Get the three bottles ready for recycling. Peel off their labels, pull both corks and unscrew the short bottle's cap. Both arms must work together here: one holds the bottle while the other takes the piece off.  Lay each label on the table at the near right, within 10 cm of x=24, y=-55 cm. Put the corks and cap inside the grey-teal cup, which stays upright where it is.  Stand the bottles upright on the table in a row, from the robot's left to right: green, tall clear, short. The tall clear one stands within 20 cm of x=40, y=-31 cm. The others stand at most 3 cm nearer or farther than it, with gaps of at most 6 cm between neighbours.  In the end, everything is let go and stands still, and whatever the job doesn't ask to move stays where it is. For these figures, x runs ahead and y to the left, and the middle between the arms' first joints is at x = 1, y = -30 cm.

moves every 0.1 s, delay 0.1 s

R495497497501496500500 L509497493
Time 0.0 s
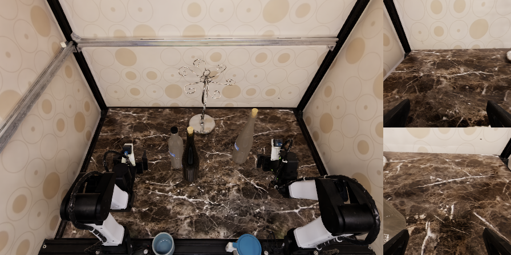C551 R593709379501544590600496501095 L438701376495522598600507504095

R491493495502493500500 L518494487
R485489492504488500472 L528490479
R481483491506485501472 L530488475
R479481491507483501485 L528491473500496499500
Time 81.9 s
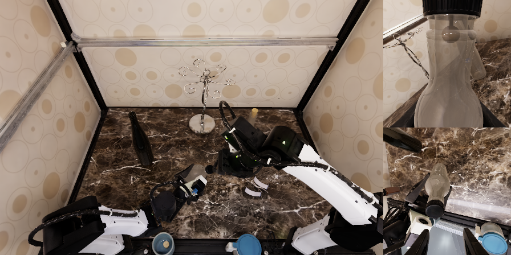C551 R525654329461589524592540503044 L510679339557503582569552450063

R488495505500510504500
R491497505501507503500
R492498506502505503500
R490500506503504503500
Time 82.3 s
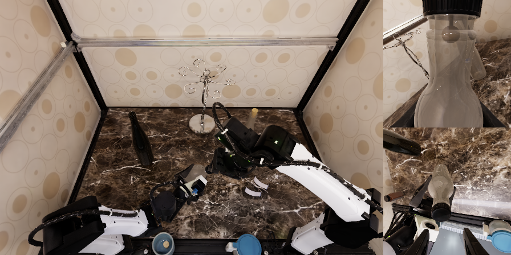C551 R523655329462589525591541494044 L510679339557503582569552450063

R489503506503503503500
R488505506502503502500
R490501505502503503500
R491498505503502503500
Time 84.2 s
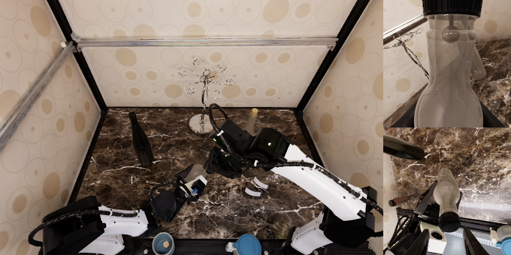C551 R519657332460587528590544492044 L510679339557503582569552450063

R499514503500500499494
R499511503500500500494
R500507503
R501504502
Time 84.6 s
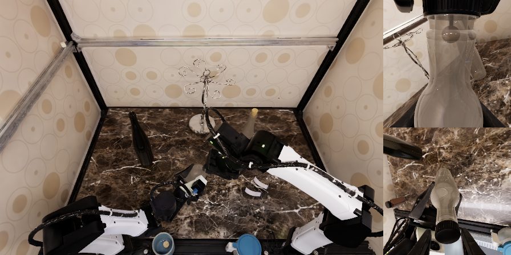C551 R518661332461588528590543492039 L510679339557503582569552450063

R502501501
R503501501
R504502501500500500461
R503502501500500500461
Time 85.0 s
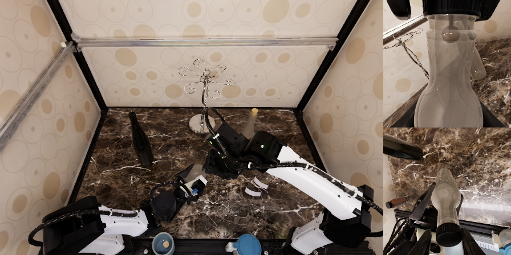C551 R518661333461588528590543492034 L510679340557503582570551450063

R501500499500499501472
R500500498499499501472
R500500498499499501472
R500500498509479494490
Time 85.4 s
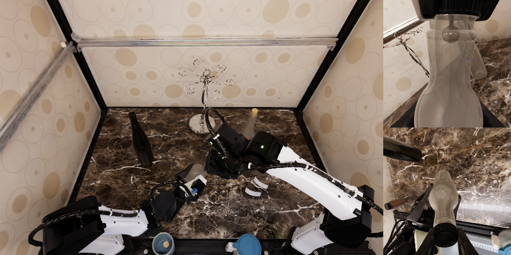C551 R518661333461588529590543492029 L510679340556503583570551450063

R501499498519458487490
R501499498528441481490
R501499499532432478490
R501500499534428477490
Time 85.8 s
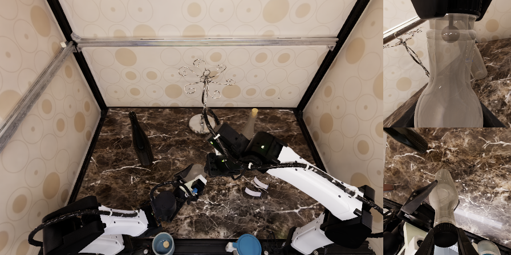C551 R518661333460587529590531530029 L510679340556503583570551451063

R501500499535426476490
R500499498535426476490
R500499498535425476490
R500499499535425476490
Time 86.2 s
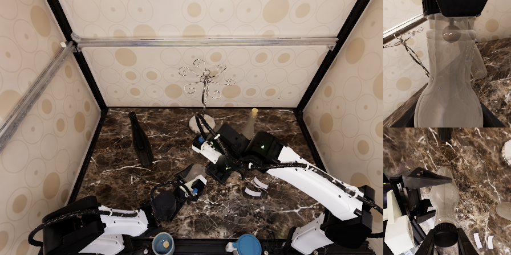C551 R517661333460587528550495587029 L510679340556503583570551450063

R500499499535425476490
R500498498525446483490
R500497498515466490490 L500498500
R501493497507482495490 L500497499
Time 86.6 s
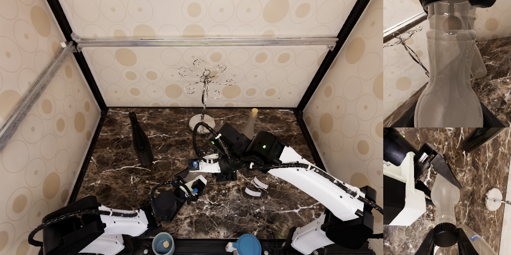C551 R516660332460587528486464592029 L510680340556504583570552450063

R503489495503491497490 L500497500
R506482493501495499490 L500497500
R509477492
R508482494
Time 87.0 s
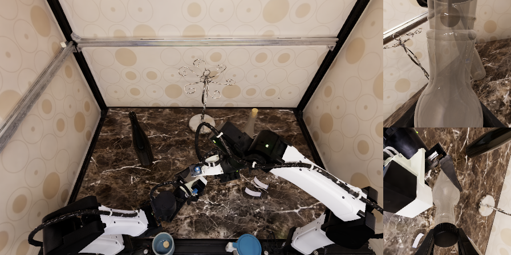C551 R517657331459587527475461589029 L510679339558503582569552449063

R507490494 L498501501
R506497495 L498501501
R504498496 L498501501
R503497496 L497501502
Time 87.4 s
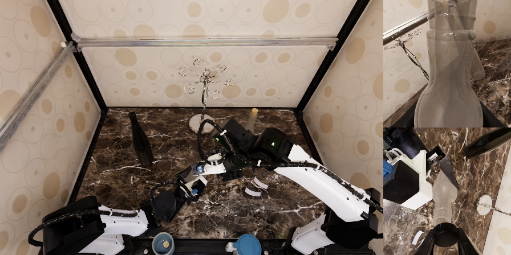C551 R518655331459587527475460588029 L510679339558503581569552449063

R503496497 L498501501
R502496497
R501497498
hold
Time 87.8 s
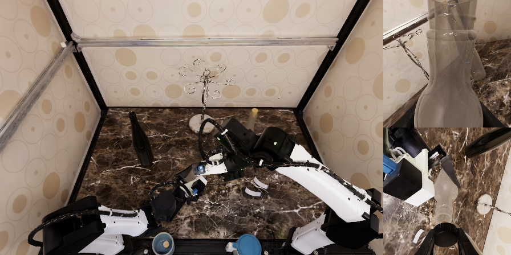C551 R519654330460587527474461588029 L510679339558503582569552450063

hold
hold
hold
hold
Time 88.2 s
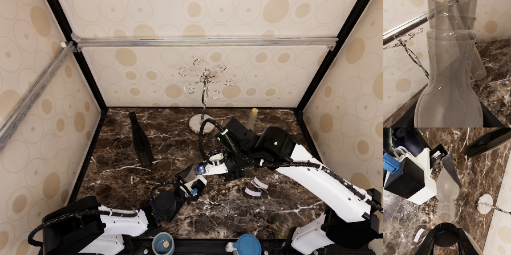C551 R519654330460588527474461588029 L510679340557503582570552450063

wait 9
R502500494
R506500488
R499507479498500501490 L498499507499498498490
R494515472497500502490 L497497514497496495490
R492514477497501503490 L497497515497495495490
R486517481497502504490 L495495523496492492490
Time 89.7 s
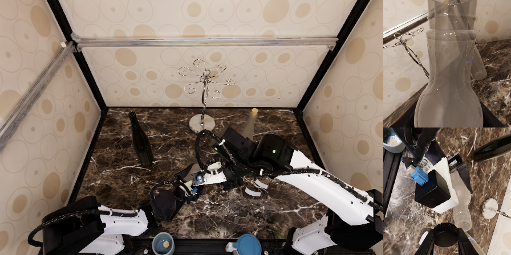C551 R517657322459589522470464589029 L510678341556502583571550450063

R480517483497503505490 L494497528494491491490
R475520479497502505490 L492497534493489489490
R482513486498502505490 L494497526494491491490
R481514488497503505490 L494498525495491490490
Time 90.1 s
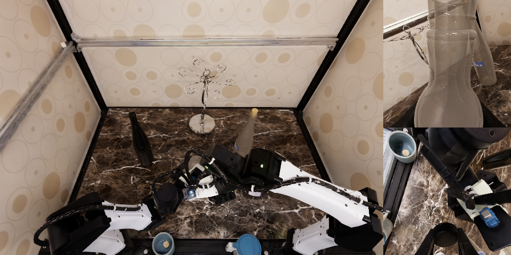C551 R511663314457589517469468589029 L508676348549502587579541455063

R478519487496503504490 L493500527494491489490
R473525480494501503490 L491500534493489488490
R478521485495501502490 L493499526495491490490
R478523486493502502490 L493498526496491489490
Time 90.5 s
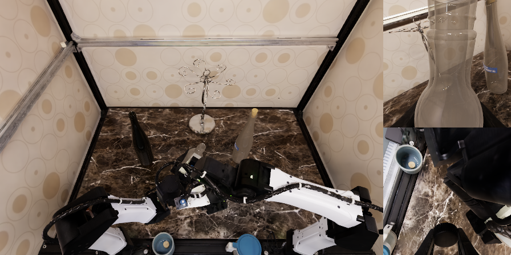C551 R504668309455588514470470590029 L506675356541502591587531461063

R476523484493501503490 L493501527496490488490
R472527478491500503490 L491501534495488487490
R478523483493500502490 L492499526497491489490
R478522483492500502490 L491496526497491488490
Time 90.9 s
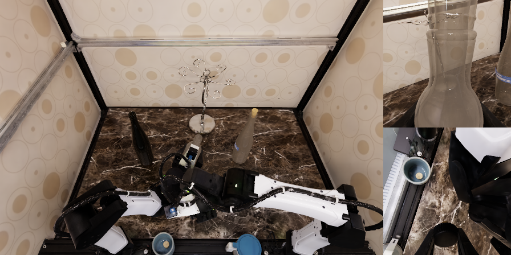C551 R497675304453588508469475592029 L505675364533503595592521468063

R477522481491500502490 L491499528497491488490
R472527476490499501490 L491502534497489487490
R480524481492500500490 L492504526497491490490
R480525482491500499490 L495509524497493492490
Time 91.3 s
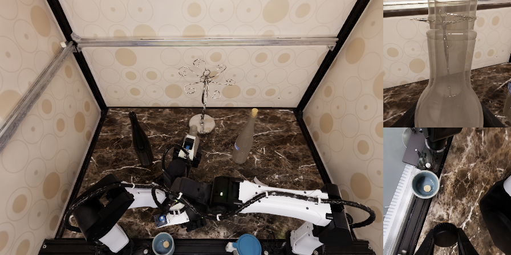C551 R489681298452588500468482593029 L503674372524502597596510476063

R480521482490500500490 L497509523498495494490
R478522481490499500490 L498510526499496495490
R479519481491499500490 L497510524499497495490
R484509488494500501490 L497505516500498496490
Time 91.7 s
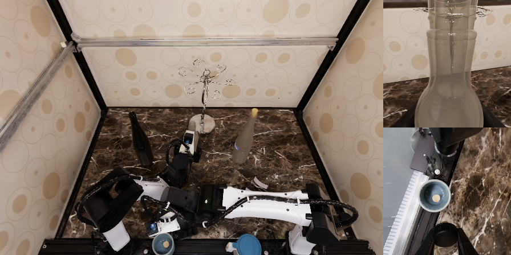C551 R483690292455589492466491594029 L502677379519504598598506481063

R485503490495500502490 L499505512501499496490
R486502492495500502490 L501506510502500496490
R487504492495500501490 L501509510502500496490
R490507492495500500490 L500509509502500497490
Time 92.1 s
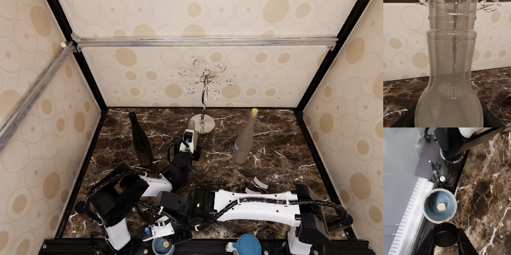C551 R479692290454588487465496594029 L502680382518504598598505482063

R491506493496500500490 L500505508502500497490
R493503494497500501490 L500500507502500496490
R494500496 L499501506502500496490
R496499498 L499504506502500497490
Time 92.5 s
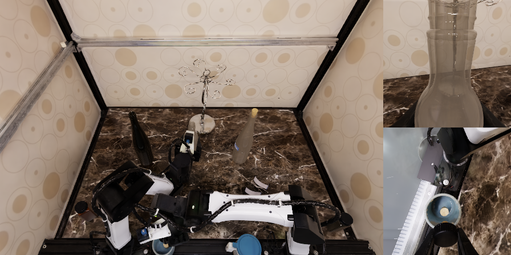C551 R478694288455588484465499594029 L502682383517505598598505482063

R497500499 L499508506502500497490
R497500499 L499507505
R498500499 L499504504
L498500504502500497490
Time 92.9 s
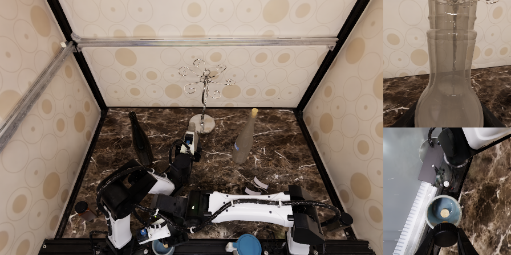C551 R477694287454587484465499594029 L503684383517504598598504482063

L498499504
L498501504
L498502504
L498502503
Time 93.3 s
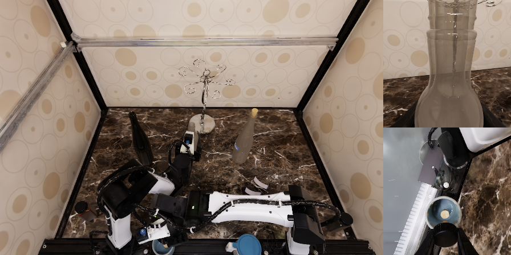C551 R477693287454587483465499594029 L502684383517503598598503483063

hold
hold
hold
hold
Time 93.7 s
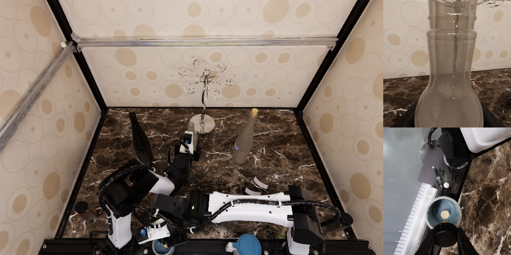C551 R477694287454587483465499594029 L502684384517502598598502483063

hold
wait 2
R496510497 L500505500
R491519493 L500508500
R490528492 L500511500
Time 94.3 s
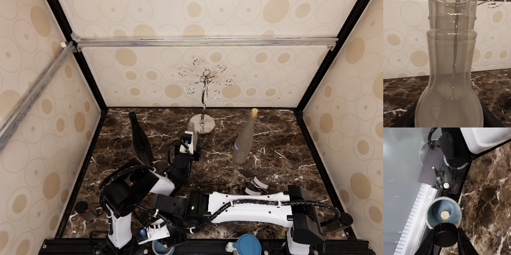C551 R476694287453587483465499594029 L502684384518502598598502482063

R491533493 L500511500
R495531498 L499507499
R495527501 L499508499
R496522503 L499508499498500502490
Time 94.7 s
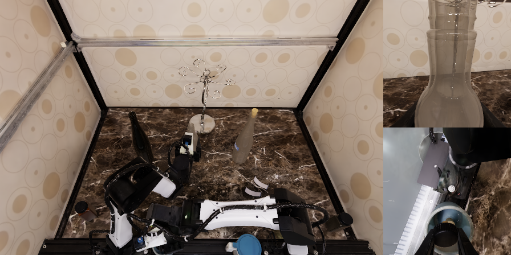C551 R474705284456588482464501593029 L502686384518500598598501482063

R497519503 L499508499498500502490
R497513503 L499508499497500502532
R498507503 L499508499497500502532
R499503503 L499508499497500503527
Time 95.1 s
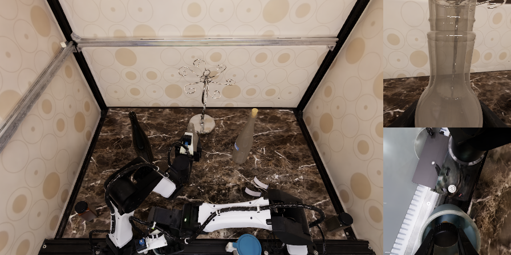C551 R473710284455587482464501593029 L502685384518499598598500482080

R500502503 L499513499496500504500
R502503503 L499513499496500505500
R502503503 L499513499496500505500
R502503503501501499514 L499513498496500504500
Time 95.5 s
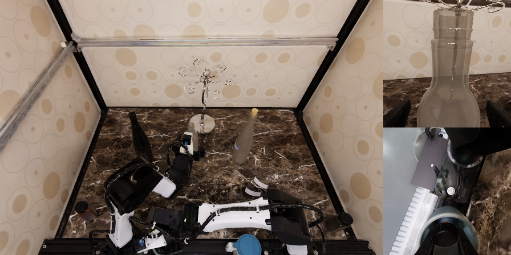C551 R473710284454587482464500593029 L502684384517498598598499482094

R502502502501501499506 L499511498496500503500
R501501502 L499508498497500503500
R501501502 L499505499
L499502499
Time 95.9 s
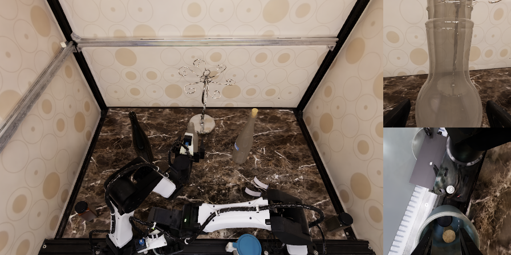C551 R473710284454587483465500594035 L502687384517502598598502482094

hold
L500498499
L500497500
L500497500
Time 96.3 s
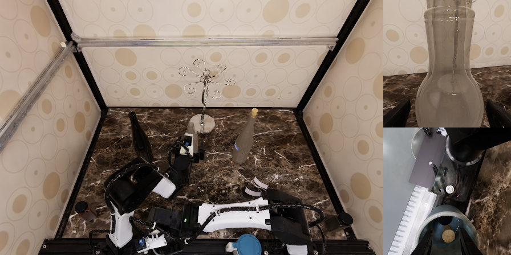C551 R473710284454587483465500594035 L502688384517503598598502482094

R501495500 L500497500
R501490500 L500497500
R500475500 L500497500
R498460500 L500497500
R501447502500501503500 L499497492
R509443503500503504500 L497497485
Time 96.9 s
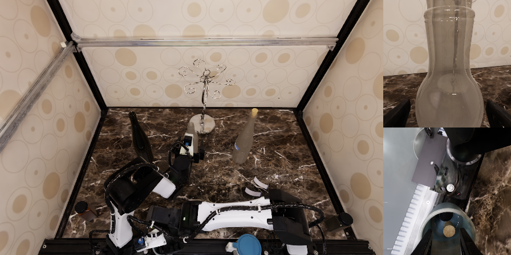C551 R473706285456588483465501594035 L502688384517503598598503482094

R515451502500503503500 L497496483
R524455505499507505489 L497493476
R531459508499510507489 L498492468503500498500
R537466509499512507494 L496494464502499498500
